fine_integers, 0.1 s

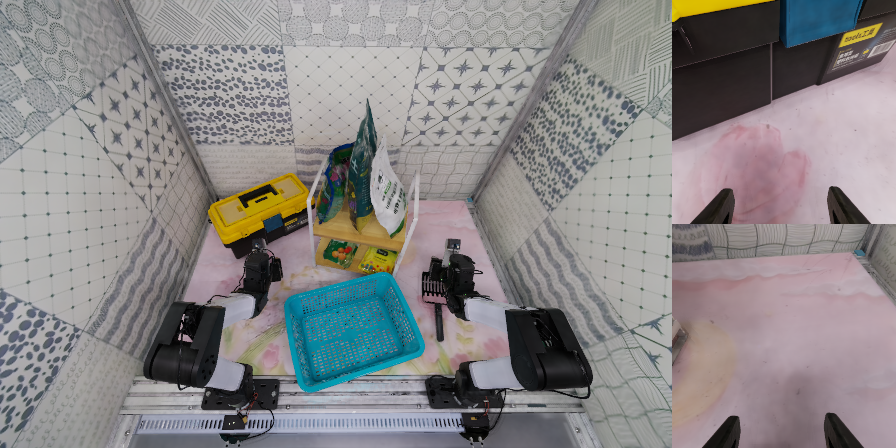R 378 -314 86, 87 -13 -47, -14 -99 3, 51. L 379 281 71, 84 9 -53, 13 -99 4, 60. Camera -114 62 878, 63 -2 -77, -1 -100 2
37799,-31437,8639,26154,-1618,15572,5070,37930,28100,7092,-27177,-2065,-15080,6026

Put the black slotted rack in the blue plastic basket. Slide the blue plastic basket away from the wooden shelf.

35993,-30416,8793,27703,-1750,13342,4954,36095,25143,8550,-28579,-2504,-12411,5960
